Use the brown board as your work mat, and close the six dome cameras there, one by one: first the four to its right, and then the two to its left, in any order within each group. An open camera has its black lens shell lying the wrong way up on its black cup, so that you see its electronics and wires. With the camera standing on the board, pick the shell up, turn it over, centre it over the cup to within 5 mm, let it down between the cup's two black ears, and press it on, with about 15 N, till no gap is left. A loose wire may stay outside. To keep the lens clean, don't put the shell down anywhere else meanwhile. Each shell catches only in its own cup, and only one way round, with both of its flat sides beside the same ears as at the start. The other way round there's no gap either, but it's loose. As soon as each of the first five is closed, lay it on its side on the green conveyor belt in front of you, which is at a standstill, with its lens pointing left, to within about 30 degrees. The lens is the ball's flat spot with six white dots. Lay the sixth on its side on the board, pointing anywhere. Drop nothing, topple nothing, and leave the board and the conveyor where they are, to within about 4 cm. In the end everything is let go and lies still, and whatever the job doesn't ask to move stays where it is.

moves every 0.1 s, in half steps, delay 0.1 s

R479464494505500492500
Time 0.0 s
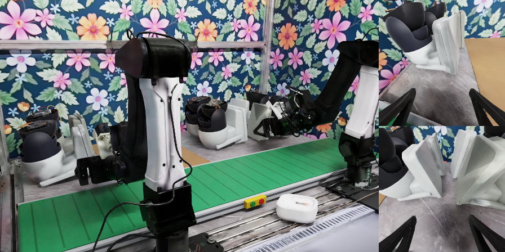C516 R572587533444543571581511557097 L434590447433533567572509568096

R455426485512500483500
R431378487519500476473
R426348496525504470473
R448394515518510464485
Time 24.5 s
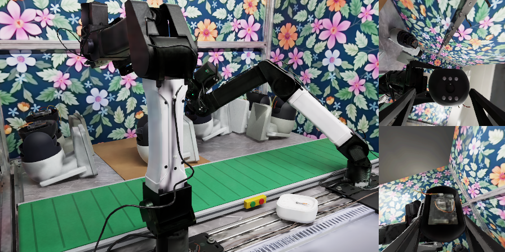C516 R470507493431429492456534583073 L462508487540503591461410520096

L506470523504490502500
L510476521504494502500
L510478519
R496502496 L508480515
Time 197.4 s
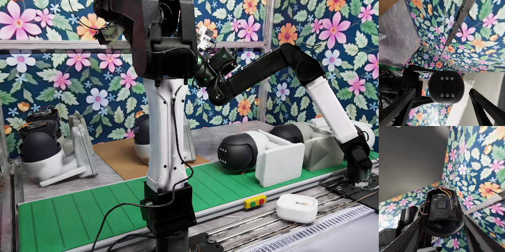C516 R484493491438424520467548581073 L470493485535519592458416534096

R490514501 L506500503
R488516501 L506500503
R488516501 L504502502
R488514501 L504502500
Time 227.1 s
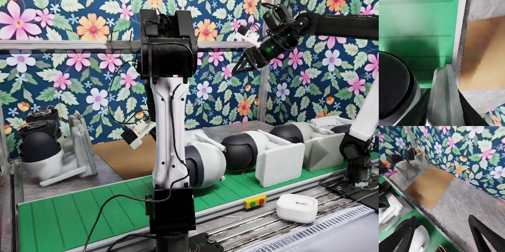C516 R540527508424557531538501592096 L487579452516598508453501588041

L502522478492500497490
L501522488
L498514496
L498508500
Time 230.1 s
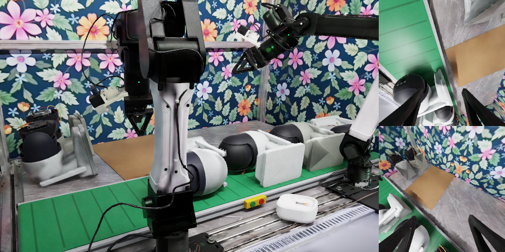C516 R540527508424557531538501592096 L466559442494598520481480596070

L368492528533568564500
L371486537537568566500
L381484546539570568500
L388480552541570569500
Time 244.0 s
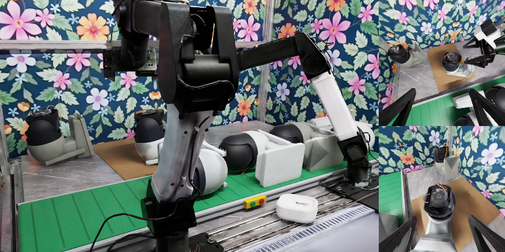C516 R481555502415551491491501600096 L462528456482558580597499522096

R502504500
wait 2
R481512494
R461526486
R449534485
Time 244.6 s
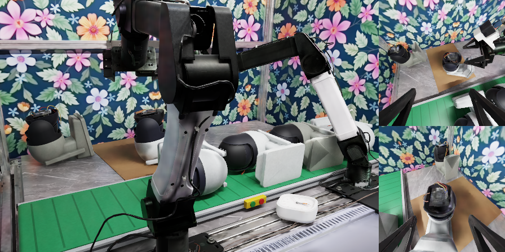C516 R480557502415552491490502600096 L462528456482558580597499522096

R443526488
R458498498502506504500
R473474507503506508500
R485466508503506508500
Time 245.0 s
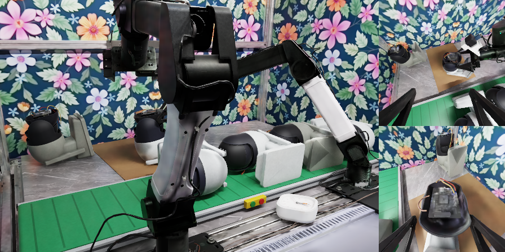C516 R474565499417555489489503599096 L462528456482558580597499522096

R487468507503506508500
R489470507503506506500
R489470505503504506500
R492474503503504506500
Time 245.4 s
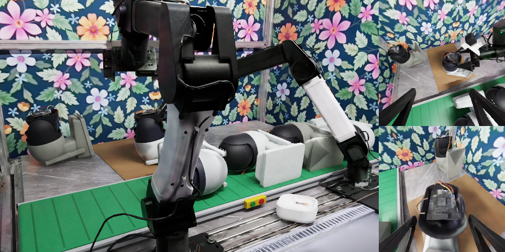C516 R474564500416553491491503600096 L462528456482558580597499522096

R494482499
R498492498
R500494498
R502494500
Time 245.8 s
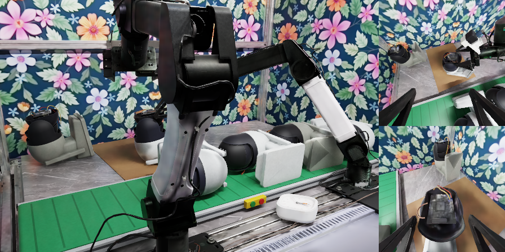C516 R473562500415552492492501600096 L462528456482558580597499522096

R502494500
R502494500
R502496500
R502496500
R502496500
R502496500
R502496500
R502496500
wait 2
R502498500500498500494
R502498500500500500494
R502498500500500500487
R502498500500500500487
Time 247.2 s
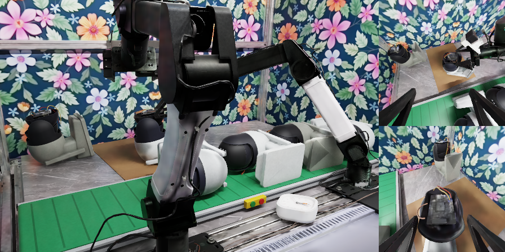C516 R472562500415552493492501600088 L462528456482558580597499522096

R502498500500500500487
R502498500500500500487
R500488500500500504487
R498478500499498510487
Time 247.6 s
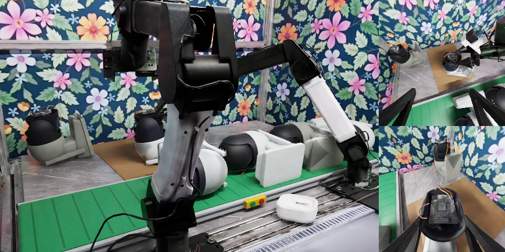C516 R472561500415552493492501600073 L462528456482558580597499522096

R494464497498498518494
R490448497497498526494
R488450495497498524494
R488456495500498520504
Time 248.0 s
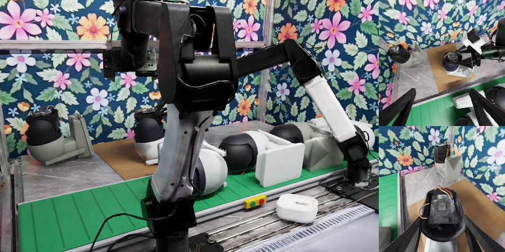C516 R472560499413548492492502600073 L462528456482558580597499522096

R492466497500498516500
R494476497499498512500
R494480497499498508500
R494480497499498508500
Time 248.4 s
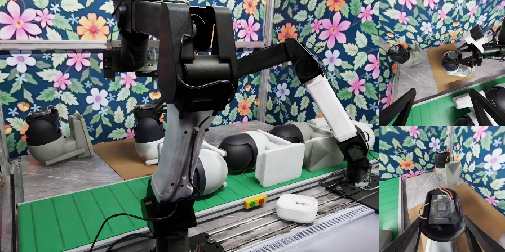C516 R472557499411544492492502600073 L462528456482558580597499522096

R496484498499498506500
R496484498499498506500
R498488498
R498490500
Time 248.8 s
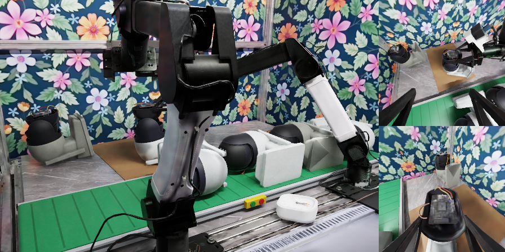C516 R471556499410543491492502600073 L462528456482558580597499522096

R500492500
R500494500
R500494500
R500496500
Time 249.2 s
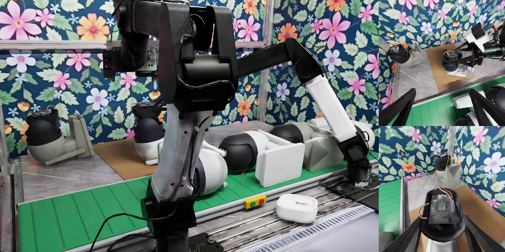C516 R471555499410542491491502600073 L462528456482558580597499522096

hold
hold
R500506502
R500508502
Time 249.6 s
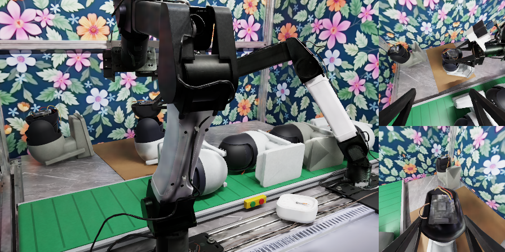C516 R471554499409541491490502600073 L462528456482558580597499522096

R500508502
R496480504499502512500 L500498502499498486500
R490454503499502526500 L498498502501496472500
R488432501492504541500 L498494504503494450500
R488418497484504553500 L506482505505494434500
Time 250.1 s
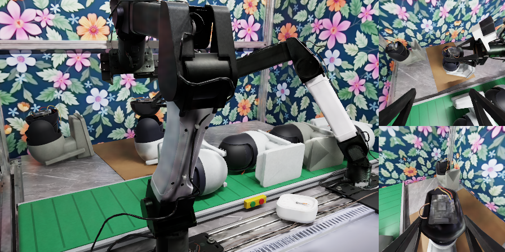C516 R470551499407535491491502600073 L460530456484560579597493525096

R492414495471508561500 L514472505508494424500
R495412493463510566500 L519474506508494420500
R501410488454512570500 L523478507509494416500
R505404486452514573500 L523478508509494414500
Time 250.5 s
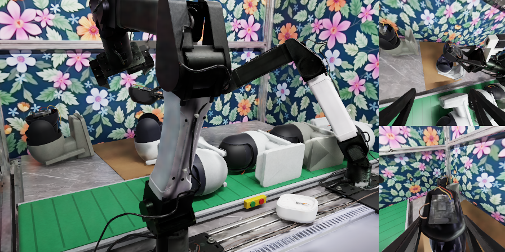C516 R469543498401510492494514599073 L457529458497560580587462532096

R512402481450516575500 L523472512509494414500
R517408474448518575500 L521468514509494414500
R523422472446518573500 L520462520509492414500
R529438477442520570500 L518460524507492414500
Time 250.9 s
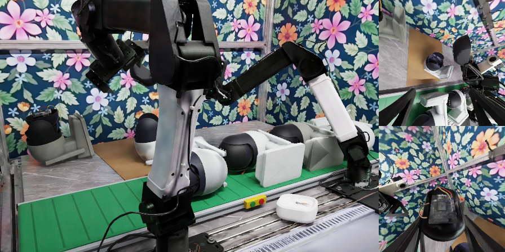C516 R471527494403474499490533594073 L456529460513555583563431536096

R532456485443522564500 L517456534505490414500
R531476491444522556500 L514450542505490416500
R524498501451520543500 L515448548503490418500
R517512508458516532500 L517446550500490422500
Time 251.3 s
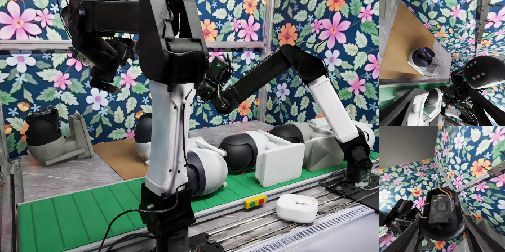C516 R476513486418444513481549585073 L456527466526547584528412540096

R504530517470514515500 L523446549500494428500
R494540519479512504500 L527448547497496431500
R486546517488508497500 L534452544497500435500
R481552512491506493500 L534456540496502439500
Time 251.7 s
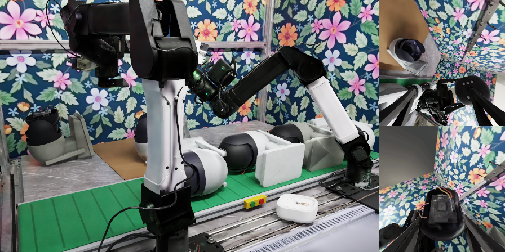C516 R480509487427436524477556580073 L456523473534538586494410543096

R477554508493504491500 L535460534496504443500
R475556507493504489500 L533462532498504447500
R475550505495504489500 L533460528499504450500
R484530502497502492500 L533462526499506452500
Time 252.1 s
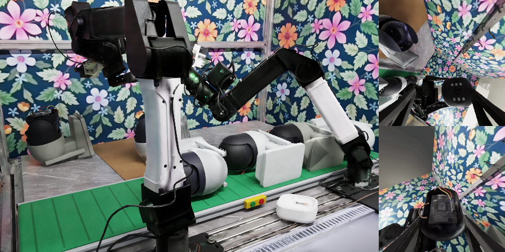C516 R478513488427437527479558578073 L458520479541531586470416545096

R492508499 L532472521499506456500
L530486519496508459500
R498496500 L525494513495508469500
R500496498 L521494506496508479500
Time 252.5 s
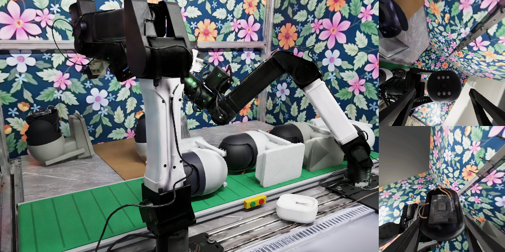C516 R477516488425440529481560578073 L461516482545522586454423544096

R500494498 L518496502497508488500
R502492498 L518500500497508492500
R502492498 L518502500497508492500
R502492498 L518502500499508492500
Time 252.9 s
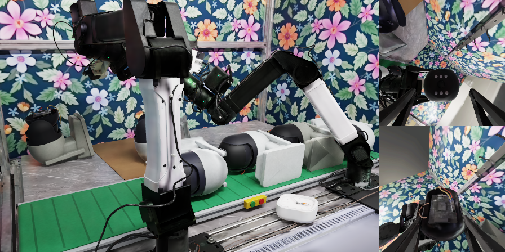C516 R477516488425441529482560578073 L461515483546521586452424544096

R504492498 L516502500499506494500
R504492498 L510502499
R504492498 L504502498
R504492498
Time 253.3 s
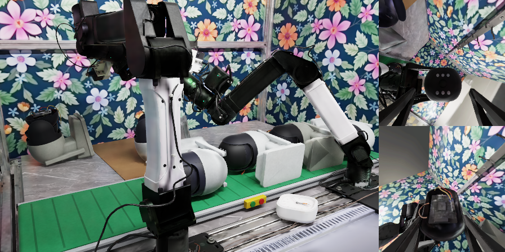C516 R477516488425441529482560578073 L463515483549520585452425545096

R504492498
R502492498
R502492498
R504492498
R502494498
R502492498 L509498509
R502494498 L516496518
R502494500 L524494525
R502494498 L519492530
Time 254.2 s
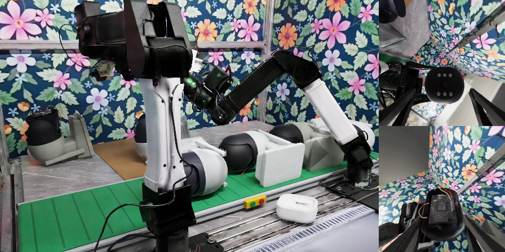C516 R477516488425441529482560578073 L466515484551520584452426547096

R502494498 L511492527502496502500
R502494500 L505492527502494502500
R502496498 L504490523502494502500
R502496498 L508490521502496502500
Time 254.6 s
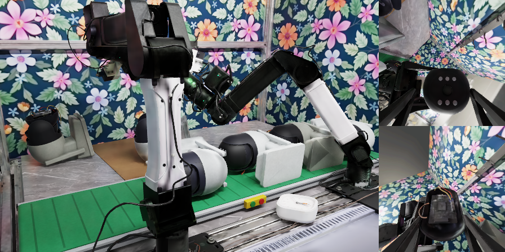C516 R477516488425440529482560578073 L469515487551520583452427547096

R500496498 L506490517
R500498496 L504492515
R499498494 L503492512
R499498494 L503492510
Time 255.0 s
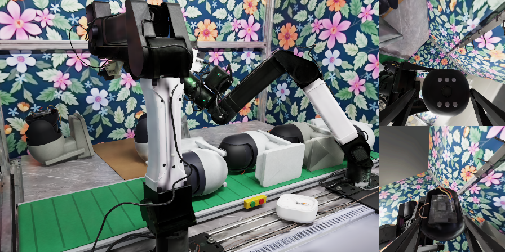C516 R477516489426440530483561578073 L470515488551520584451426547096

R499498494 L503492510
R499498494 L503492510
R499498494 L501494508
R500498496 L502494504
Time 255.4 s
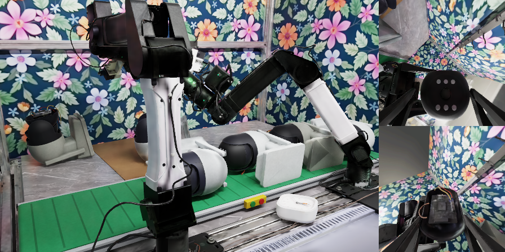C516 R477516489425440529482560578073 L470515489550520584451426546096

L500496500
hold
hold
hold
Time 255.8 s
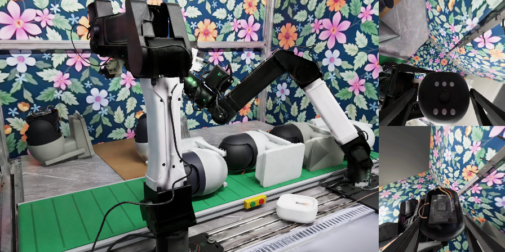C516 R477515488425440528482560578073 L470514489550520584452426546096

hold
L500500500500498500491
L500500500500498500491
L500502498500500500482
L500504498498500500482
L502504498498500500491
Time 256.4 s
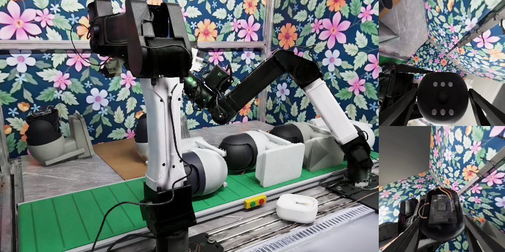C516 R477515488425440528481560578073 L470514489549520585452425545091

L502502498498500500491
L500504498498500500491
hold
hold
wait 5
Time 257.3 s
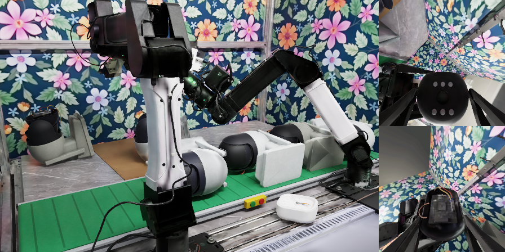C516 R477515488425440528481560578073 L470514489549520585452425546091

hold
R500502500500500500514
R500502500500500500506
R519496512500500500519
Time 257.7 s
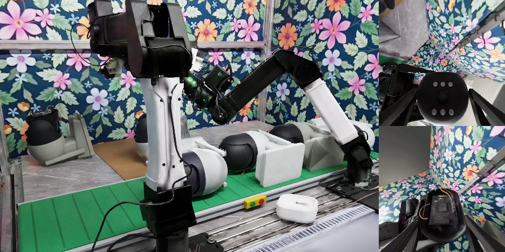C516 R477515488425440528481559578080 L470515489550521584451426547091

R535494526500502498513 L498492502506500503490
R543494529505500490509 L496490502506500503490
R539500532508500485500 L494488503508498505490
R529502533512500477500 L483500508508500519490
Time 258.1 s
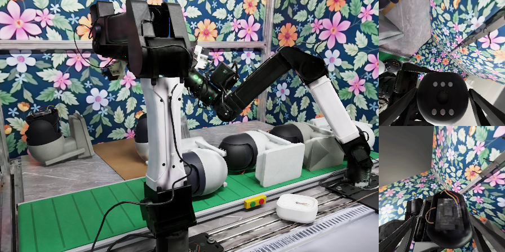C516 R481513487424440525480558579096 L472515489552522582451428550091

R519510530515498471500 L479510510509504533490
R503536526516498461500 L478524514510510553490
R491560527517498454500 L480532514509516565490
R485574531516498447500 L483538512510520575490
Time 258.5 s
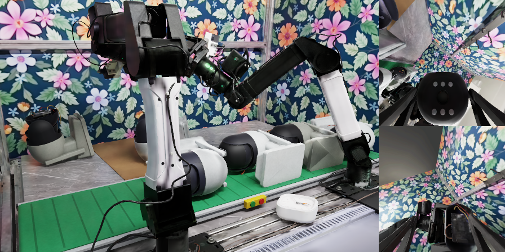C516 R488505488421441516479551584096 L470518491550527582465420548091

R487576531516500447500 L485542510508522579490
R489574531518500448500 L489548509508524579490
R491576531518500448500 L489548509507526581490
R492582533518498446500 L491548511509528581490
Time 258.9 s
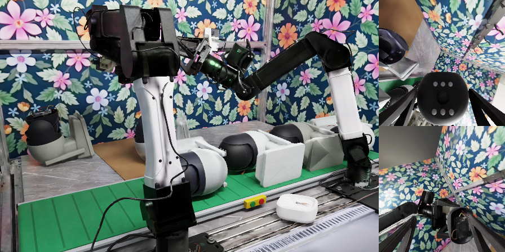C516 R490506489412453508484543589096 L465525493544542579501411546091

R494590536518498444500 L488544515511528582490
R494598536520498442500 L486540515511530582490
R496604534520498440500 L484536518511530582490
R498614536523498438500 L484532520511532582490
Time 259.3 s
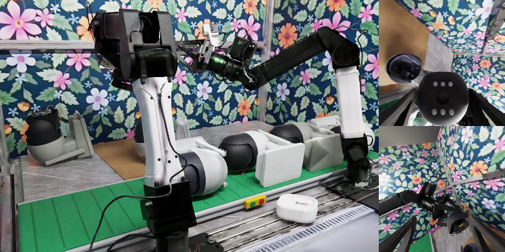C516 R491510491405469499488534593096 L463534495536555575540418541091

R500618536525498436500 L486530519511534582490
R506632543529496433500 L486530519508536579490
R511642545534494427500 L488528517506536579490
R517654546536494427500 L490526515502536575490
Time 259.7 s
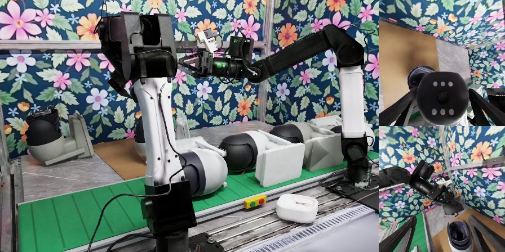C516 R492522494400495493492521597096 L461541497525565572573439530091

R521662545536492427500 L493524511500534572490
R522652537529494435500 L493524509501530564490
R520640534522496444500 L493524509500526558490
R513618530513498457500 L497536508500518542490
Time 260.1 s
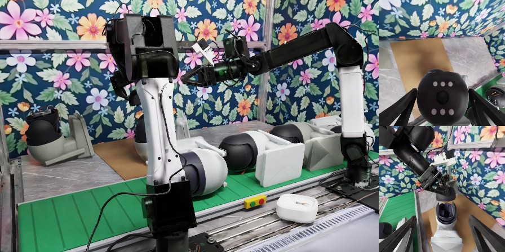C516 R495535498403522490491504600096 L461546498514572568593466516091

R507600529504502466500 L501540508503510528490
R503580528499504476500 L499524508506506517490
R503564528496506479500 L499492510511504511490
R501558528494506483500 L496460516517502510490
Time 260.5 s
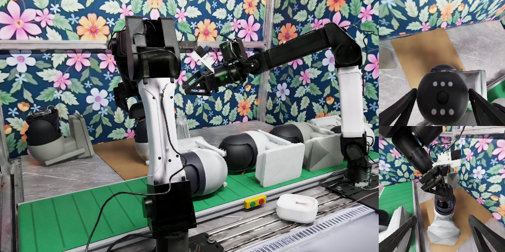C516 R497541498406531489488498599096 L461557497510578562597478512091

R501556528494508483500 L499456514517502508490
R501552524494506485500 L501460510514502505490
R501536514495504489500 L501462508512502505490
R501514508 L501464506512502505490
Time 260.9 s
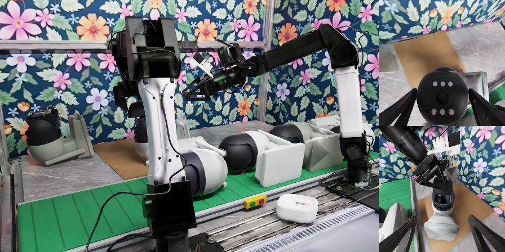C516 R497547500408537490490501599096 L460556499509577564597480511091

R500498504 L502468504510500503490
R500492504 L502474504508500503490
R500494502 L502488502
hold
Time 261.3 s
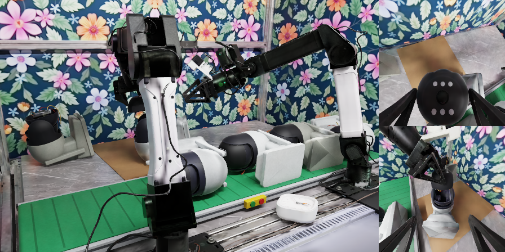C516 R497549501408539491491502600096 L460552499508574567598481510091

L500504502
L500504502
L500504502
L500504502
L500504502
hold
L500504502
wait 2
L498504500
L500506500
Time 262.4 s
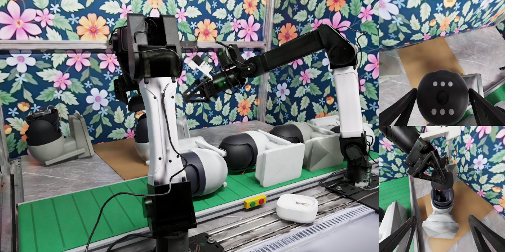C516 R497548501408539491491502600096 L461551499507573568598481510091

L500506500
L500506500
L506522501503498494490
L512538503505496490490
L512538501505498492490
L512520497505500494490
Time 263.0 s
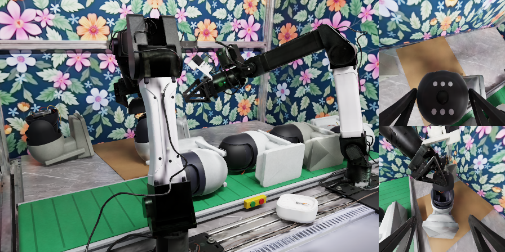C516 R497548501408538491491502600096 L461556500507573567597479512091

L510488503508502499490
L508482501508502499490
L508486497506502499490
L509488495
